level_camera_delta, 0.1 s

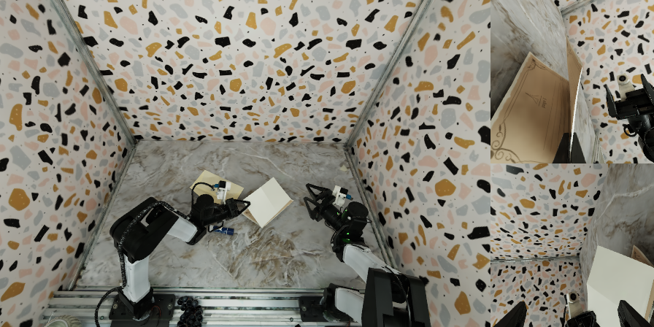R 240 696 421, -54 12 83, 9 99 -9, 79. L 19 768 416, 89 16 42, 28 -92 -26, 1. Camera 871, 1 78 63, 100 -1 0

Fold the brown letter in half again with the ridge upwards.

R465501502506490506501 L474458510492497485499
